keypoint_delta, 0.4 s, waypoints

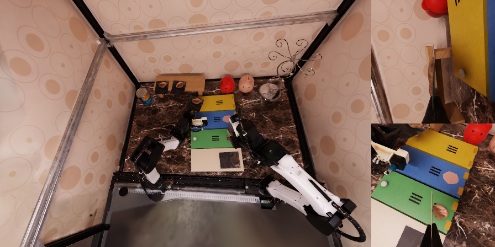R 142 734 242, -26 77 59, 91 0 41, 2. L -70 828 439, 30 20 93, -14 98 -16, 2. Camera 962, -13 92 38, 99 14 0

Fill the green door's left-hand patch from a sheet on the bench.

R500500500504500502496500498 L460488396598514430600523428
